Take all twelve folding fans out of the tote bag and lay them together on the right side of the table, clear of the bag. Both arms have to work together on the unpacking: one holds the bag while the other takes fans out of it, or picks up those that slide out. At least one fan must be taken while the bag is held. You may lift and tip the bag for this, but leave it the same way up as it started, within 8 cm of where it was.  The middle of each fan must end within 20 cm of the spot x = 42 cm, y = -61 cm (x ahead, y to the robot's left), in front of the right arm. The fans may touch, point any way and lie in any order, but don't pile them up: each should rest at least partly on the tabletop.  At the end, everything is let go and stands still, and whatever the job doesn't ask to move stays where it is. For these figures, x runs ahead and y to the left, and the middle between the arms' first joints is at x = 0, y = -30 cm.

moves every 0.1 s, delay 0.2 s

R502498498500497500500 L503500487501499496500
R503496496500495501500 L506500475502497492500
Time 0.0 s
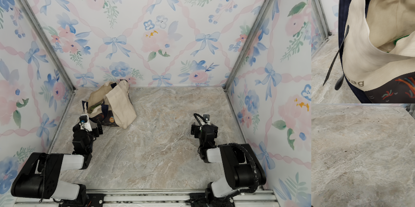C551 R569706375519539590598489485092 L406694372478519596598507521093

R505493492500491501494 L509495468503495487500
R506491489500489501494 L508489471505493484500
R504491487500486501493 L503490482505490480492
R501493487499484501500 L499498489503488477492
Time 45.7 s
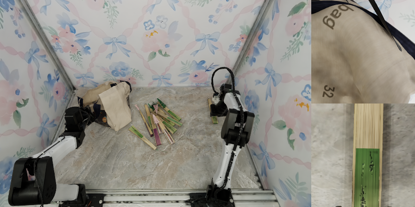C551 R593716397498599517600501501040 L405680387489533594452416524007

R455473488505476502500
R450478488505475503506
R448478491507474504506
R450476494509475504506
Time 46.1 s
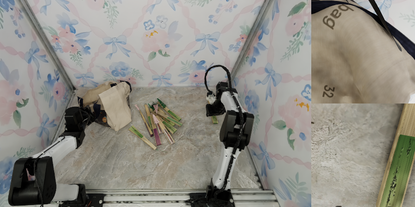C551 R583711393495599516598502520042 L405680387489533594452416524007

R451474494510475504500
R451474495510475504500
R450475495509475504500
R450476494509475504500
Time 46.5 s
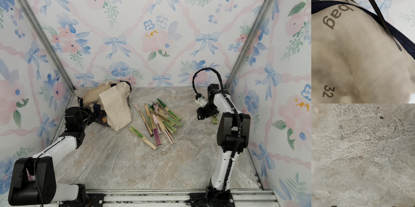C551 R569710388488598516590504542048 L405680387489533594452416524007

R450477492508475505500
R464479494507482504500
R467479495507484504507
R470479495507485504506
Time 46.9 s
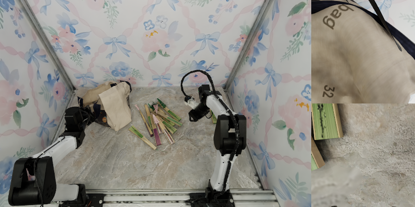C551 R555708386482597516578504563048 L405680387489533594452416524007

R468479494507485504500
R472479495506487504500
R476479496506489504500
R479480497505491504500
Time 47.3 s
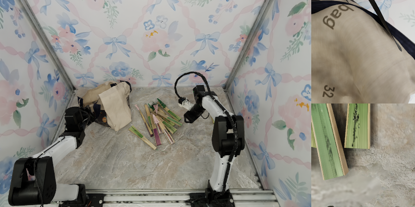C551 R548707384479597516569503572054 L405680387489533594452416524007

R480480496505491504500
R480480496505492504500
R481480496505492504500
R481480496505493504500
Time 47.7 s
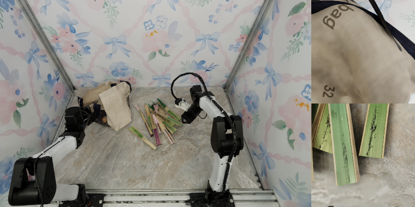C551 R544707383477596515563503577054 L405680387489533594452416524007

R482480496505493504500
R483480496505493504500
R486481497505494504500
R489481497504496504500
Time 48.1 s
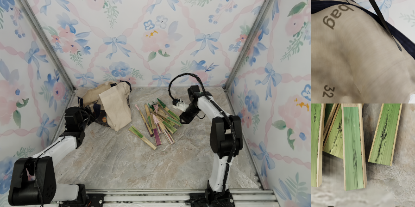C551 R541706383476596515559503581054 L405680387489533594452416524007

R490481497504497504500
R490481498504497504500
R490481498504497504500
R491481498504497504500
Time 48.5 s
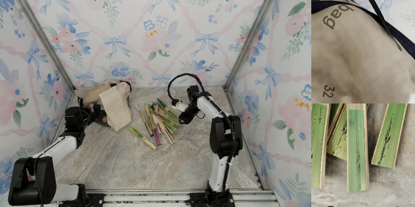C551 R540706382475596515558502582054 L405680387489533594452416524007

R492483498503498503500
R494490498
R497497498
hold
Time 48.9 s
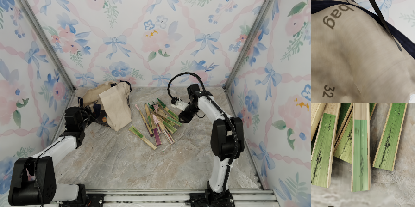C551 R538702382472594518556501583054 L405680387489533594452416524007

hold
hold
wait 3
R501501502
R501501502
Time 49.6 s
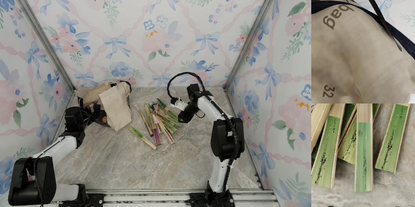C551 R537701382472594518555501583054 L405680387489533594452416524007

R501501502
R501501501
R501502501
R501502501
R501502500
R497517501
R493529501
R491539499
R491538498
R494532501
R497525503
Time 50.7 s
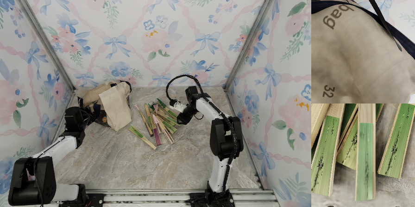C551 R536707382471594516555502584054 L405680387489533594452416524007

R499523503
R499521500
R499520499
R499518499
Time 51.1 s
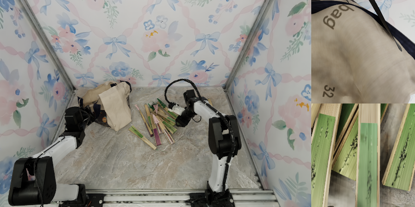C551 R535713382471594517555502583054 L405680387489533594452416524007

R500518498
R500519497
R500520496
R500517496
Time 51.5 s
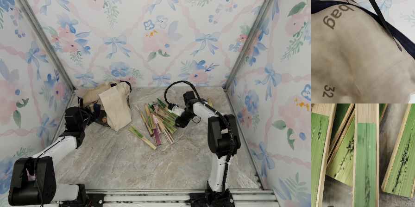C551 R534716383471594518555501583054 L405680387489533594452416524007

R500514497
R500511497
R500510496
R500510496
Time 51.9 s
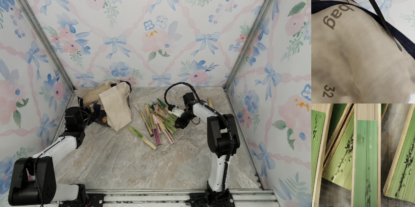C551 R534718383471594518555501583054 L405680387489533594452416524007

R500510495
R500509496
R500506497
R501502499
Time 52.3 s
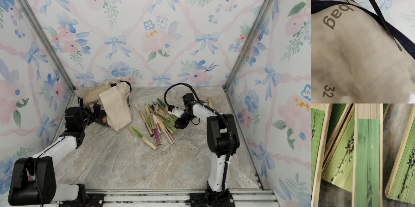C551 R534720382471594517555501583054 L405680387489533594452416524007

hold
hold
hold
R500499500500501500460
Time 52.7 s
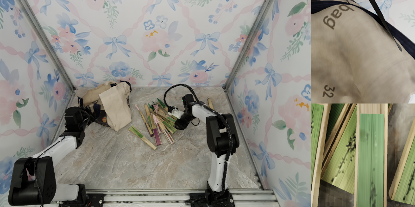C551 R534721382472594517555502583054 L405680387489533594452416524007

R500499500500501500460
R500499500500501500465
R500499500500500500477
R499498500501500500477
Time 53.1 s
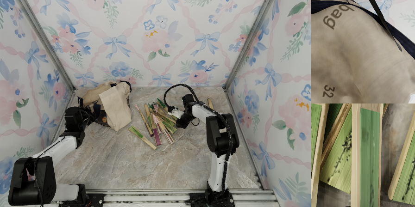C551 R534721382472595517556501583023 L405680387489533594452416524007

R499498500501500500477
hold
R499497501
R499497500
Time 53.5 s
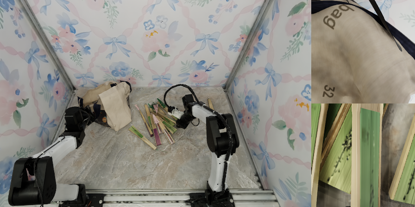C551 R535721382472595517556501583023 L405680387489533594452416524007

R499497500
R500497500
R500498500
R500497500
R500498500
R500498500
R501477500
R502455500
R510451504501505501490
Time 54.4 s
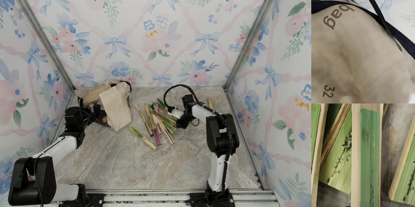C551 R534721382472595517556501583023 L405680387489533594452416524007

R518456508503510501490
R531477506501517501490
R543495505499524501490
R549502507499527501490
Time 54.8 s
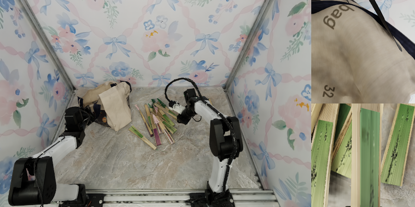C551 R536708383472594521559499580023 L405680387489533594452416524007

R550504509501529501490
R548500513503529501490
R547498516505529501490
R548497517505529500490
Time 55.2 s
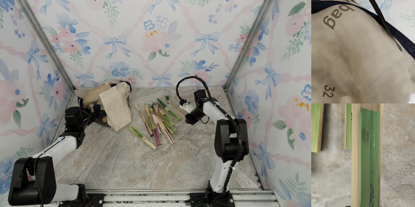C551 R550710383478595524578502563023 L405680387489533594452416524007

R549498516505529500490
R548499516505530500490
R548500515505530500490
R541501513505530500490
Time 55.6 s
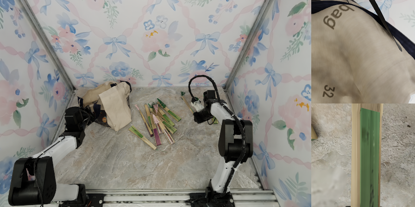C551 R564711385486594531592501538023 L405680387489533594452416524007

R535502512505530500490
R530510511504522500490
R528513511504515500490
R528516511503509500490
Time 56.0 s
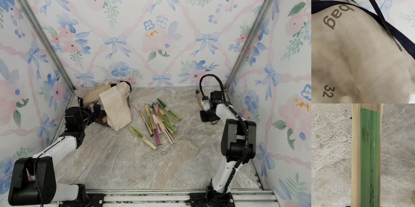C551 R574712387495593536599501512023 L405680387489533594452416524007

R523516510502506499490
R516521508501503499490
R510522506
R508522506
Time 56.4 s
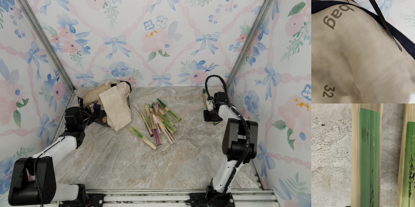C551 R580713389498592539600501503023 L405680387489533594452416524007

R508520506
R509519507
R509518506
R509519506
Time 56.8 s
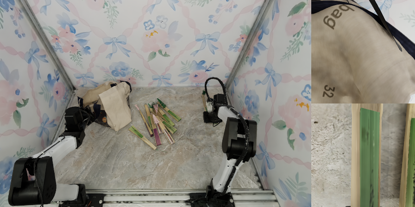C551 R580717389498592538600501502023 L405680387489533594452416524007

R509517505
R508514505
R509512504
R508511504
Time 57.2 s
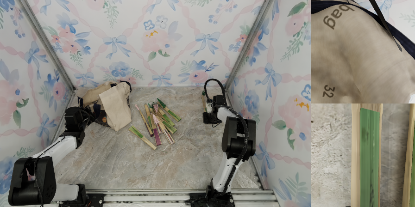C551 R580719389498592539600501502023 L405680387489533594452416524007

R508511503
R508511503
R507509503
R505505502
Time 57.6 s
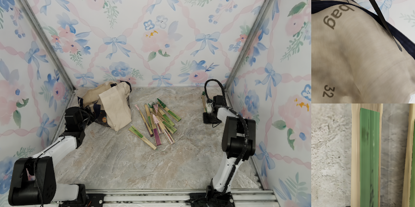C551 R581720390498592539600501502023 L405680387489533594452416524007

R502503502
R501503501
R500503500
R500503499
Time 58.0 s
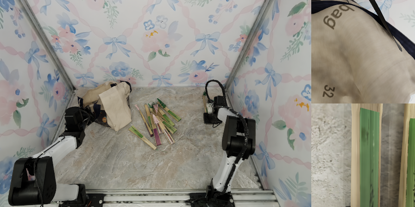C551 R582721391499592540600501501023 L405680387489533594452416524007

R500503499
R500503499
R500503499
R500503498
R500503498
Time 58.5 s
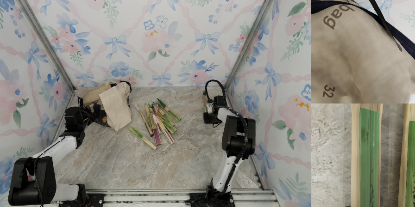C551 R582721391499592540600501502023 L405680387489533594452416524007

R500503498
R500502498499501501514
R500502497499501501512
R499483497498500501510
R498459498
R489449500500499500500
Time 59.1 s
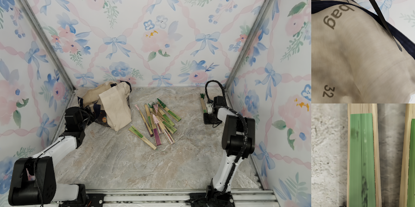C551 R582723391499592539600501501035 L405680387489533594452416524007

R481443503503497499500
R472449502503490499505
R463456502503482499505
R457463503503478500507
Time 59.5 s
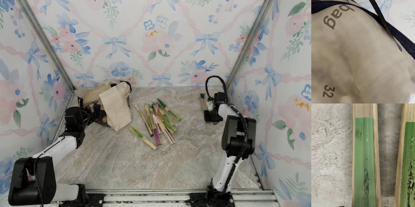C551 R581716390498594535600501503035 L405680387489533594452416524007

R452467503503476500500
R448468504503476501506
R446469505503475501500
R447472504503476502505
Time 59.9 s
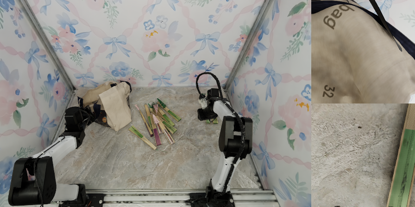C551 R569712391493595532598500522044 L405680387489533594452416524007

R448477503501476502500
R463484500500483502500
R466486499500484502500
R468485498500485502500
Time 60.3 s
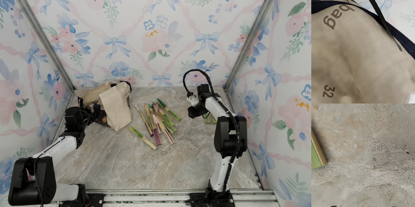C551 R555707393486594530590499544049 L405680387489533594452416524007

R467483500501485502500
R470482501502487502500
R474483499501489502508
R478484499501491502508
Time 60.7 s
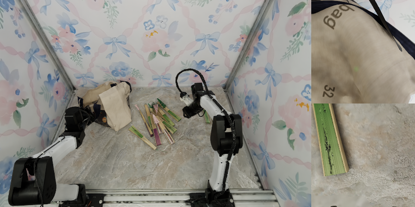C551 R547706393483595526583500555049 L405680387489533594452416524007

R479484500501491503500
R479485499502491503500
R480485499502492503500
R480484499502493503500
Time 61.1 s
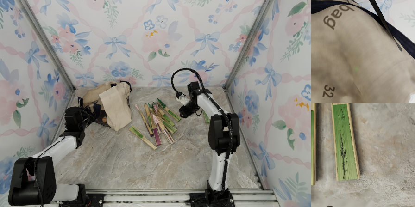C551 R543706393481595524579500561057 L405680387489533594452416524007

R480484500502493503500
R480484500502493503500
R483484499502494503500
R486485498502496503500
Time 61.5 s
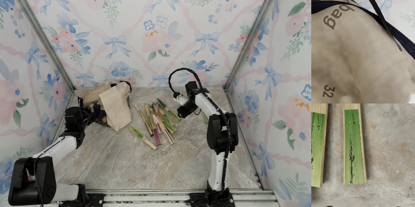C551 R540706393480595523576500565057 L405680387489533594452416524007

R489485498502497503500
R490485499502497503500
R490485499502497503500
R490485499502497503500
R490486500502498503500
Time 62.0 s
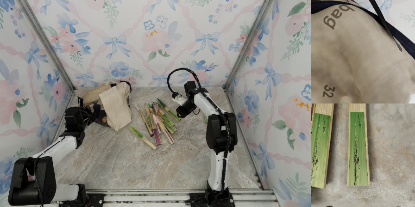C551 R539705393480595522574500567057 L405680387489533594452416524007

R493488499502499502500
R497491500
R500492500
R501492500
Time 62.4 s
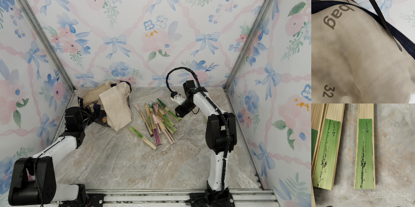C551 R536704393477595522573502569057 L405680387489533594452416524007

R501492500
R501493500
R501496500
hold
